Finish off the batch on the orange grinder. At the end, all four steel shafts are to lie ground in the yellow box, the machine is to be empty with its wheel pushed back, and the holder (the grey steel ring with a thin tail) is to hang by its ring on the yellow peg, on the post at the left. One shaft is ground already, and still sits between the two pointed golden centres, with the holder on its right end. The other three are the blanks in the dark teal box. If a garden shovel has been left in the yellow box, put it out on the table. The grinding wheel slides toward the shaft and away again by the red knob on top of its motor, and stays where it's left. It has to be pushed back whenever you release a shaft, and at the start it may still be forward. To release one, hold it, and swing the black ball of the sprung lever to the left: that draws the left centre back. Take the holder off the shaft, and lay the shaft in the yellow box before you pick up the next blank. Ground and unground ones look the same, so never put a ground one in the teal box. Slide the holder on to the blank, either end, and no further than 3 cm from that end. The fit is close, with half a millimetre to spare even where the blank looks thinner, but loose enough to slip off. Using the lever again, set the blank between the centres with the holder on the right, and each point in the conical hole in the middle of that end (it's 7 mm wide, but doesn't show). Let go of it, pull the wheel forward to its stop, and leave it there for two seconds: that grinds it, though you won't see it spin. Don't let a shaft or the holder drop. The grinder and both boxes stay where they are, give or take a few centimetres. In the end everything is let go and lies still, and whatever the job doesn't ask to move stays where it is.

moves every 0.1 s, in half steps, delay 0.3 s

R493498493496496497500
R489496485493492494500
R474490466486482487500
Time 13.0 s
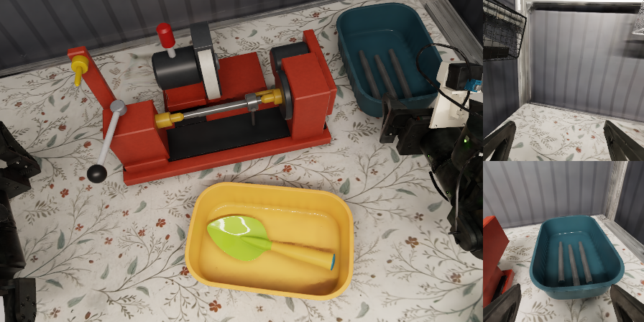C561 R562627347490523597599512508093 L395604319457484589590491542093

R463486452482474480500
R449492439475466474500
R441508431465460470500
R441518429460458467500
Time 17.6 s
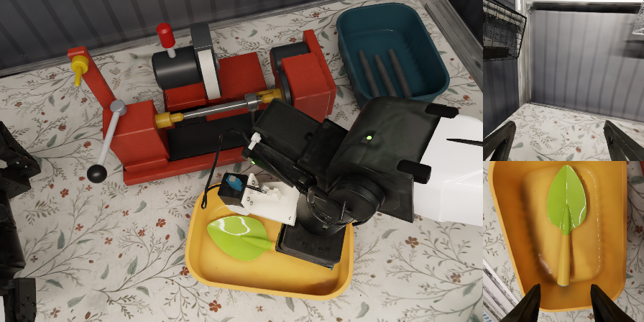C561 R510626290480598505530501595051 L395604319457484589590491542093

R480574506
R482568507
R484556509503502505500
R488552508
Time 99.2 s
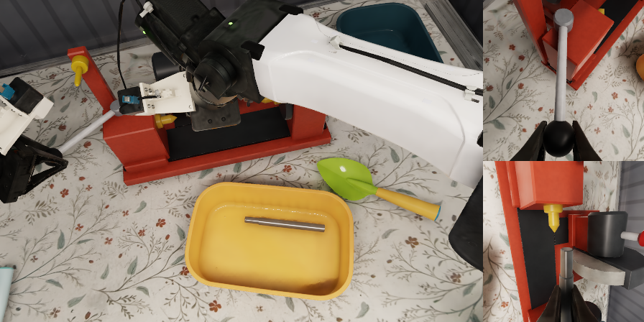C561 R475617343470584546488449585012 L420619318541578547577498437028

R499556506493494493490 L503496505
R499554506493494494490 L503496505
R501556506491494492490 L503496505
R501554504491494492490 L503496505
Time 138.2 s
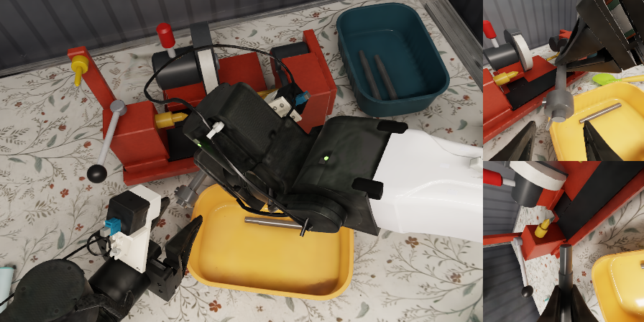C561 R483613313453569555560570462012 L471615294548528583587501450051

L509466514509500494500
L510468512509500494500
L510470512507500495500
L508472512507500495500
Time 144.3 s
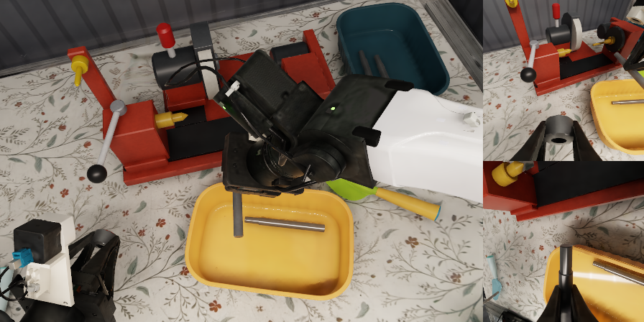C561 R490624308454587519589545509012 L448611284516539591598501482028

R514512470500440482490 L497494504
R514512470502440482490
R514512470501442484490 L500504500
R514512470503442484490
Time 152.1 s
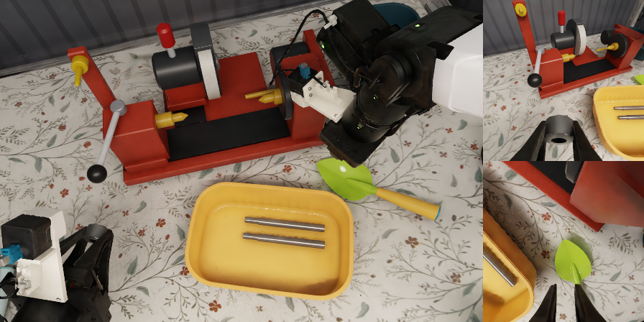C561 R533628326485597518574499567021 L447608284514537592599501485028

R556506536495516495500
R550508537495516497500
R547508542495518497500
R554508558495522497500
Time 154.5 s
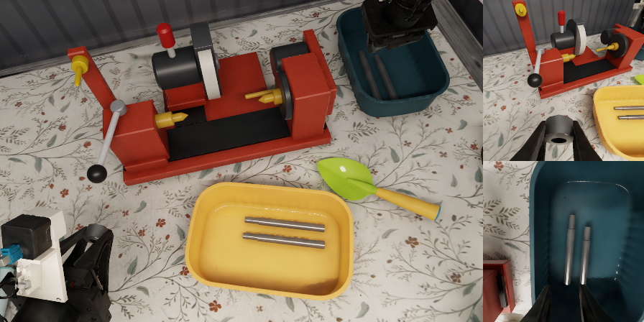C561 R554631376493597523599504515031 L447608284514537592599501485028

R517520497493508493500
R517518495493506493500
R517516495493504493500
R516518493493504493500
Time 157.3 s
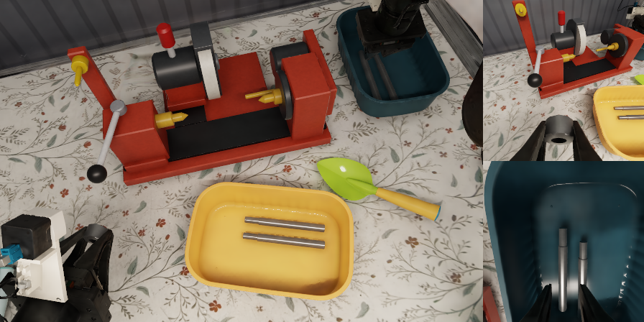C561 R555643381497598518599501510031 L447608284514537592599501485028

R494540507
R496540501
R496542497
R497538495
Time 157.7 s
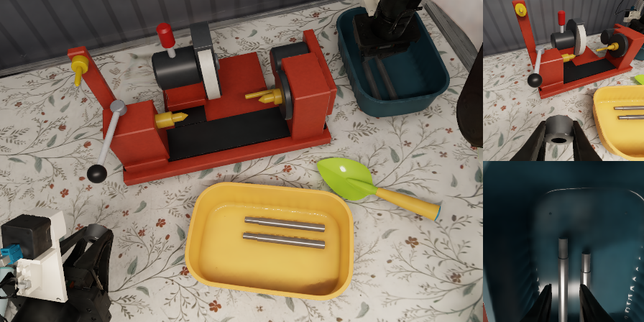C561 R555646384497598521599501510031 L447608284514537592599501485028

R497538495
R497538495
R497538495
R497532495
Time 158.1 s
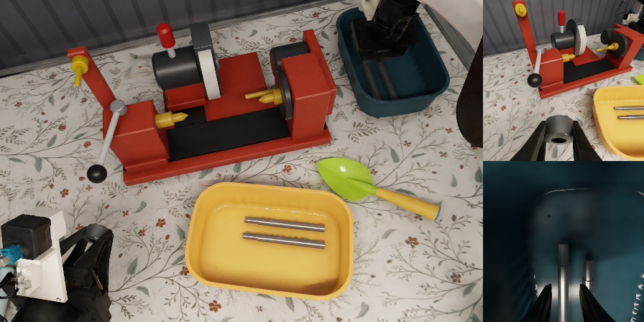C561 R555649384497598522600501510031 L447608284514537592599501485028

R497528493
R498526491
R498526491
R498526489
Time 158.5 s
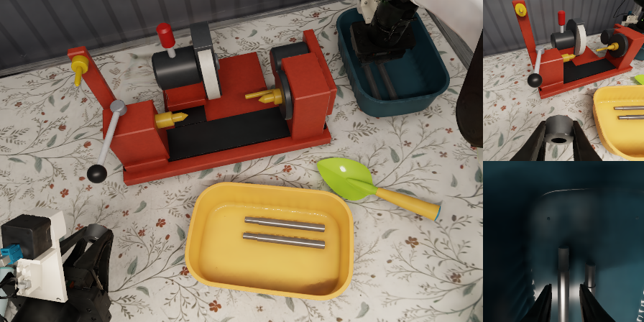C561 R555650384497597522600501510031 L447608284514537592599501485028

R498526489
R498522489
R499514496
R498504498
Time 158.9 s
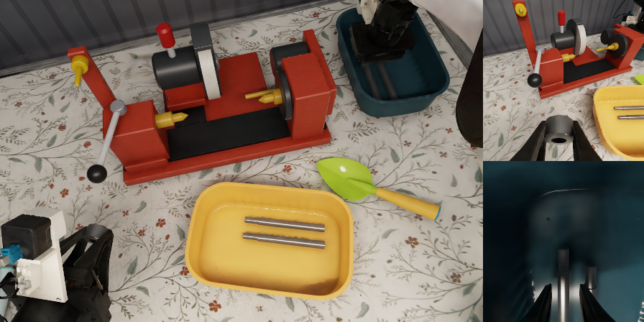C561 R555652384497598521600501510031 L447608284514537592599501485028

hold
hold
hold
R500498500502500500469
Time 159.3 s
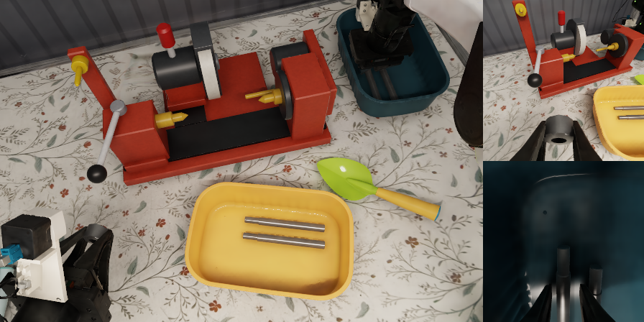C561 R555654383497598520600501510031 L447608284514537592599501485028

R500498500502500500469
R500498498500500500488
R502498498500500498489
R502498498500500498489
hold
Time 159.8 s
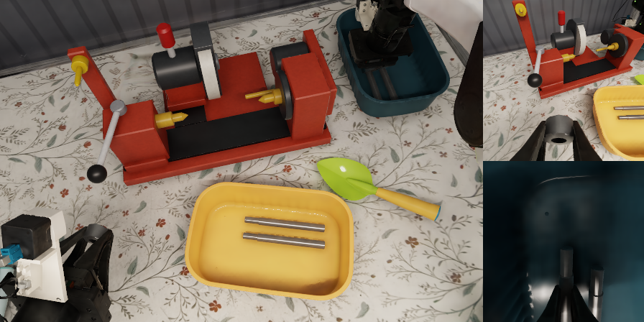C561 R555654383496598520599502510012 L447608284514537592599501485028

hold
hold
hold
hold
hold
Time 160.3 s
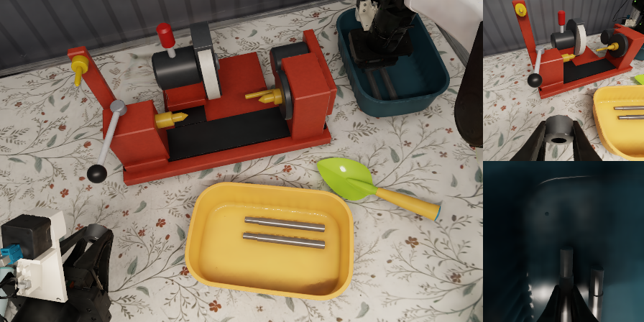C561 R555654383496598520599502510012 L447608284514537592599501485028

R502488498
R502478498
R503452495
R503424495
R502398492
R499374494507500504490
R499388496509500504490
R498380487509500504490
R499370484509500504490
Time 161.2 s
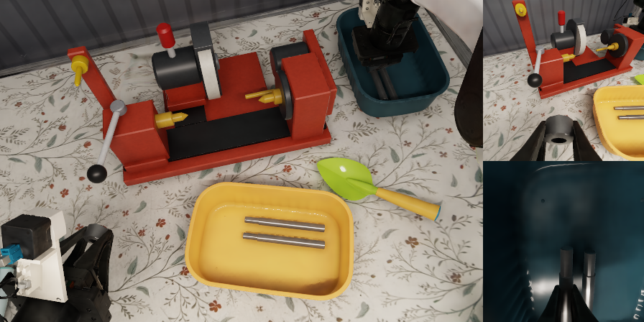C561 R556647381499599516600500510012 L447608284514537592599501485028

R498378489511500504490
R497378473513502509490
R497382454510506512490
R496402460508506512490
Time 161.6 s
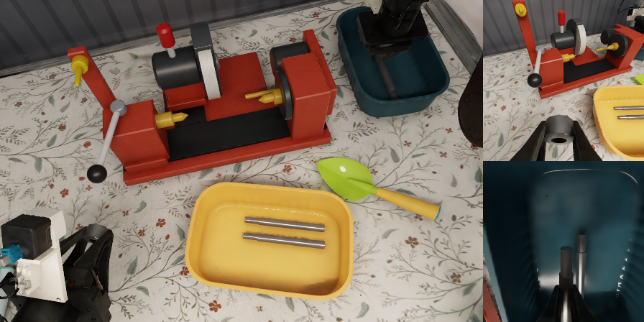C561 R557638378499599515600499510012 L447608284514537592599501485028

R490416451509508516490
R486436440508512520490
R484448440506512522490
R480436447513514525490
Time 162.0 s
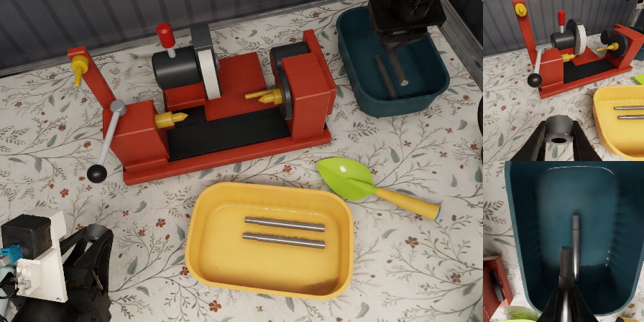C561 R558627372499599517600500508012 L447608284514537592599501485028

R475432452519516528490
R477438454517514528490
R477436452517516528490
R477438452518518530490
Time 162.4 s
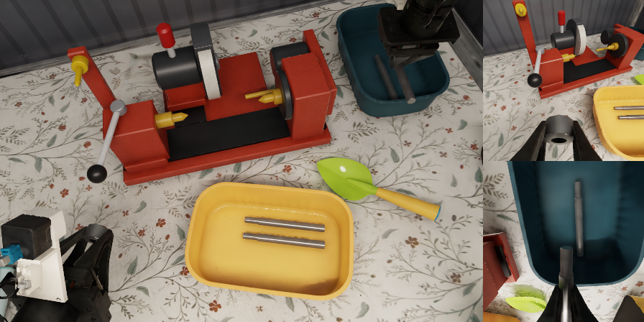C561 R557625358494599514600505502012 L447608284514537592599501485028

R479448455515516528490
R478444449514516529490 L502500500
R478442449516518530490
R479448453515516528490
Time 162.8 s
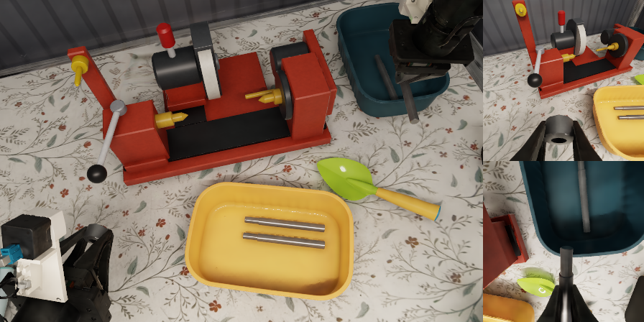C561 R556621345487598516599514494012 L447608284514537592599501485028

R474446450514516529490 L519500506498508502490
R465446450516518532490 L539500510496516501490
R465456460513514527490 L541498508496516501490
R442458472513514527490 L559482512498526500490
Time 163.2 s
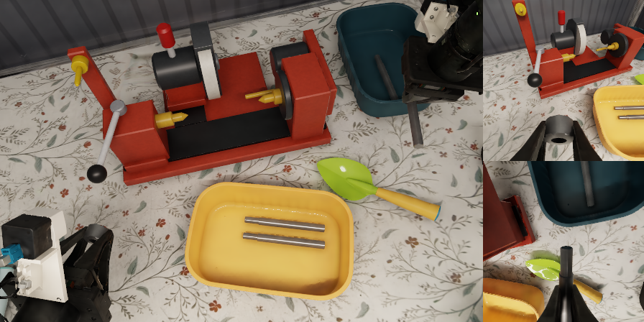C561 R556618335482596519597521487012 L447608284514538591599501485028

R418462483512514529490 L572468517500532498490
R411470484512512529490 L576464520503534496490
R405468487512514529490 L574466517503534496490
R403464497514516529490 L567470514500534498490
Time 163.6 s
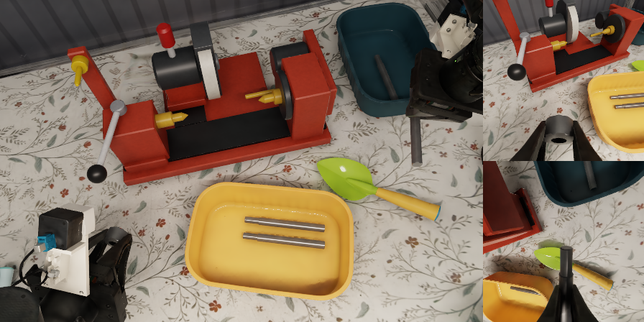C561 R551616327477594523594528481012 L453613286521546586597502476028

R394464501516518530490 L565466513502536498490
R423466507514516523490 L551464510505528497490
R425466507514518523490 L540470506505522497490
R421462508516518524490 L530474504505518497490
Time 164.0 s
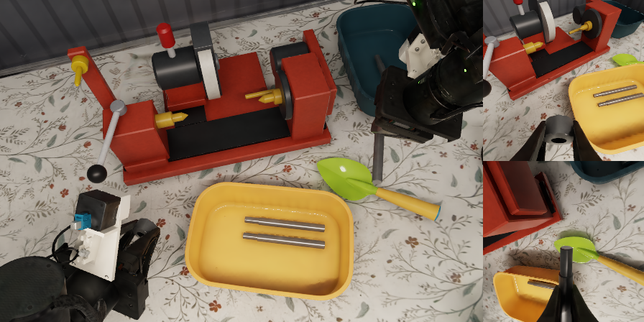C561 R537617322470592525591536477012 L462613288533551580592501462028

R403464503517518526490 L529474508504518499490
R423462505516514524490 L523474507504514499490
R425462509518518524490 L517474506507510497490
R418462510517520526490 L511474504507506497490
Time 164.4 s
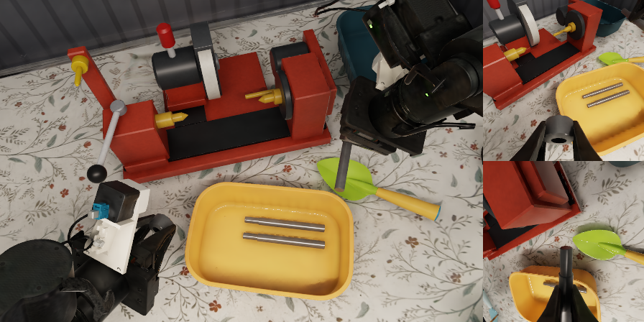C561 R524618319466590528587541473012 L467612289540552575588500453028

R403462505517520526490 L509476504507504497490
R421462508515514526490 L509476504507504497490
R422464513515516526490 L507476506507504497490
R416470513513520525490 L505478505507504497490
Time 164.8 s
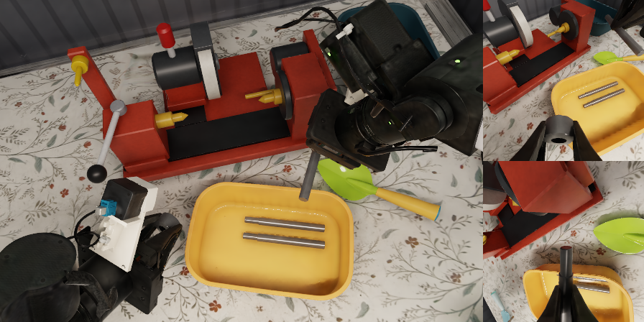C561 R515618316464587533583546470012 L467612289542552575587500451028

R409474508514518523490 L505482503505502497490
R402472502515518528490 L504488503
R408462510516522530490 L502492502
R420456514516522530490 L500496502
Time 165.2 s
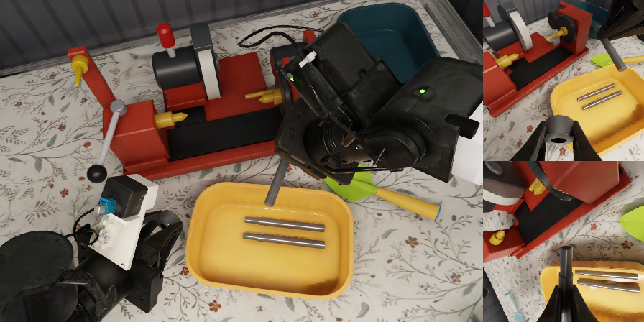C561 R505618314461584538579551467012 L468610289543550575586500450028

R427458516515520528490
R435456517515518526490
R440454516515514526490
R443450517513512525490
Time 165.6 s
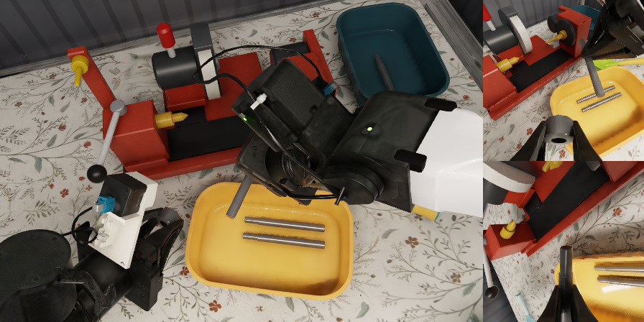C561 R496619312459580544573557463012 L469609289544549575586500450028

R448450516513510525490
R452452517512508523490
R450450514512508521490
R450452514512508521490
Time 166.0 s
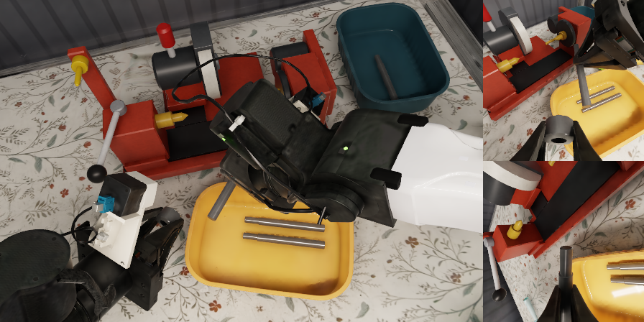C561 R491619311459577548569561461012 L469609289544549575586500450028

R448450514512506521490
R454446517512506521490
R460444518512504521490
R463444519510504520490
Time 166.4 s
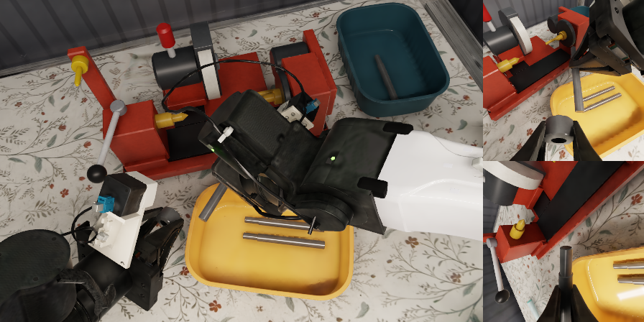C561 R489620311459576550567562460012 L469609289544549575586500450028

R464446517511502518490
R466448516511502518490
R466448516511502518490
R469454512509500516490
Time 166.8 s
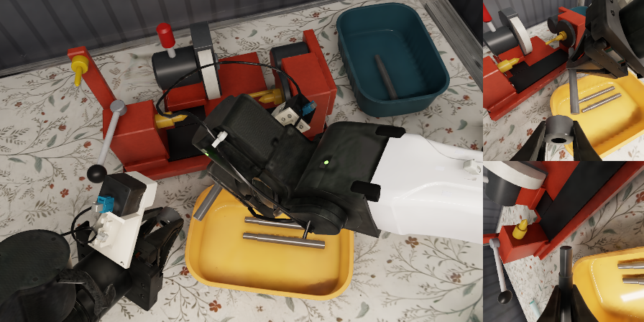C561 R488620311459576551566563460012 L469609289544549575586500450028

R480470508506500511490
R491488504
hold
R500504498
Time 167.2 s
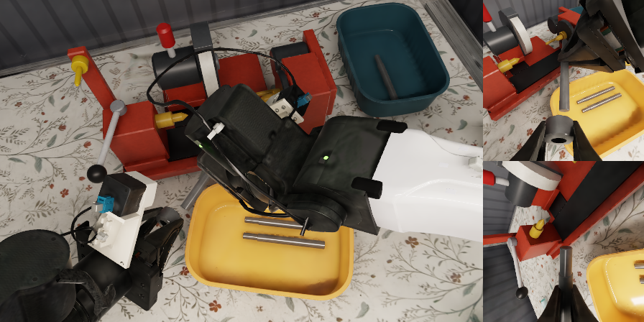C561 R483613313453570554561570462012 L469609289544549575586500450028

R502504498
R502504498
R502504498
R502504498
R500504498
R502504498
R502504498
R500504498
R500504498 L500500500
R502504498 L502500502
R502504498 L501500504
R500504498 L503500505
R500504498 L505500507500502502490
R502504498 L504500509
R502504498 L506498509
R502504500 L506496511
L509492514
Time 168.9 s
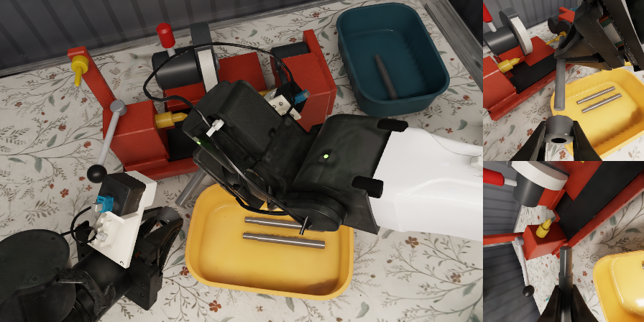C561 R483613313453569555560571462012 L468610290543550575587500450028

L511488517
L513486517
L513482517
L511480515504504499490
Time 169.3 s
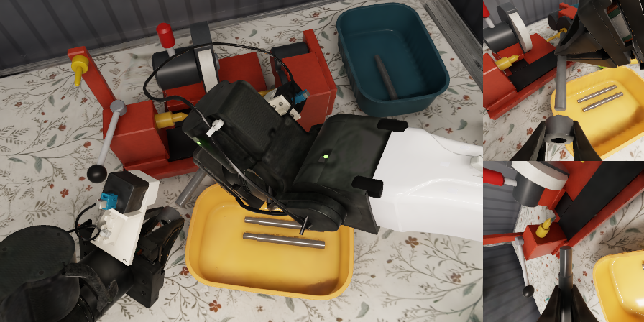C561 R483613313453569555560571462012 L469611290543551574587500450028

L510482512
L508482510
L508484510
L508484510
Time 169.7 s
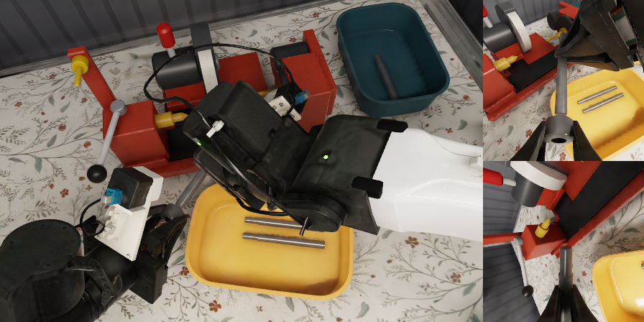C561 R483613313453569555560570462012 L469611291543551574586500450028

L507486507
L503490505
L502494502
hold
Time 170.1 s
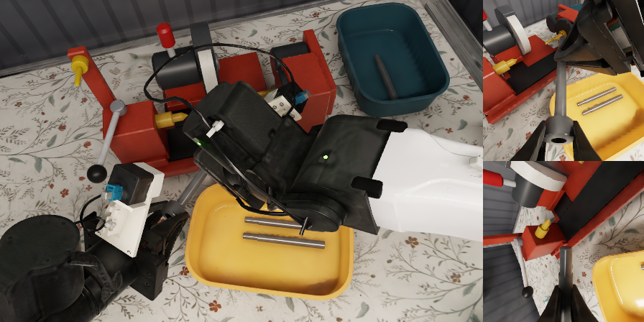C561 R483613313454569555560570462012 L470609292544550574586500449028

hold
hold
L500506500496494491490
L500510500491488484490
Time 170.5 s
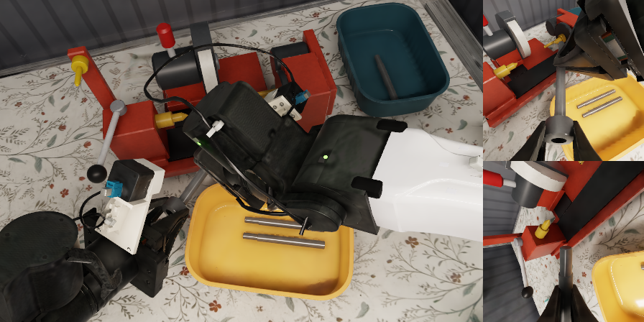C561 R483613313453569555560570462012 L470609293545549575586500449028

L502514500485482474490
L502520500480478467490
L498520500488484479490
R497500495 L496522499495492493490
R497498495 L496520499506504509490
R497498495 L496518499514510521490
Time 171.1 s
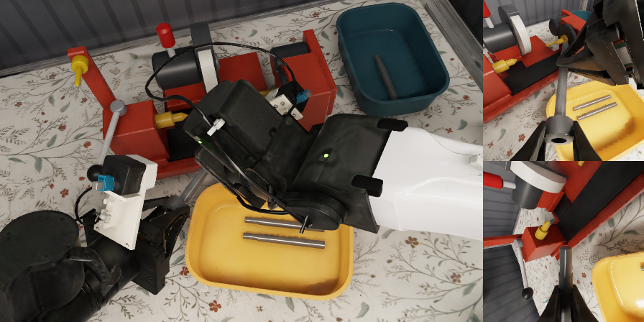C561 R484613314454569555560570462012 L470609293545549575588488455028

R497498495 L496518497514512521490
R497498495 L496516497511510518490
R497498495 L496514499508506512490
R496496497 L496512497505504507490
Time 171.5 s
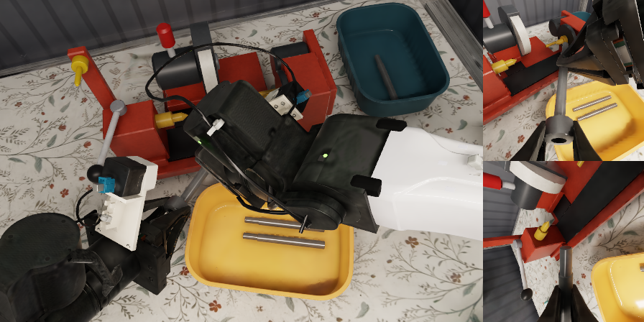C561 R484614314454570555560570462012 L471609293545548575587495451028

R496496497 L499510496
R496496497 L499508496
R496496497 L498508498
R496496497 L498508498
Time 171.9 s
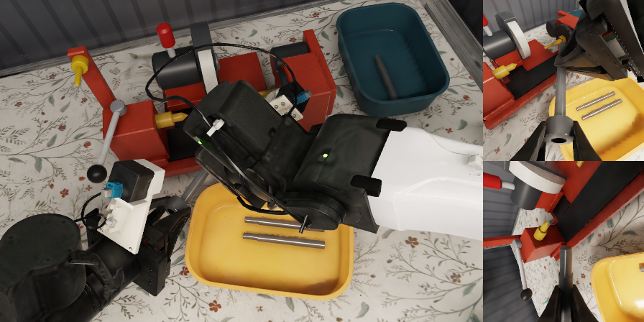C561 R484614314454570555560570462012 L471609293545548575586500449028

R496496497 L499508496
R496496497 L499508496
R496496497 L498508498
R496496497 L498508498
R496496497 L496508497
R496496497 L496506497
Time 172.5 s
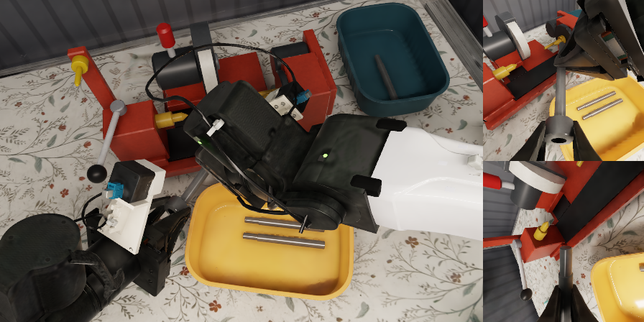C561 R484614314454570555561570462012 L471609293545548575586500448028

R498496500
R500496502
R500496502
R499496504
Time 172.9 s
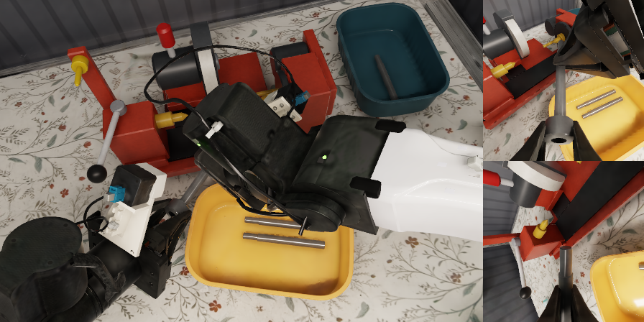C561 R484614313454570555561570462012 L471611293546548575585500448028

R499496504
R501496504 L500498502504498499490
R501496504 L500498502507498497490
R501496504 L502498502509498496490
R501496504 L501498504509498494490
R502498502 L501500504511498494490
R502498502 L501500504512498492490
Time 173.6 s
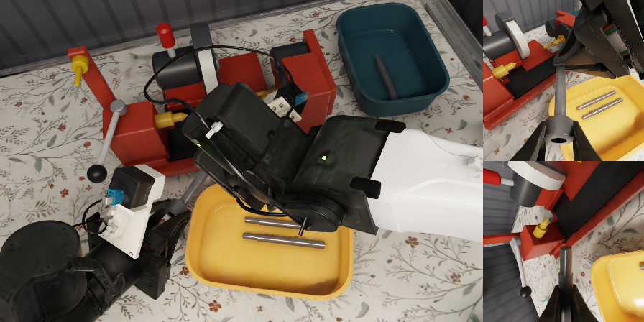C561 R483614313454570554561570462012 L470611293546545576586500448028

L501500504512498492490
L501498504512498492490
L501498504510498492490
L503498505510498492490
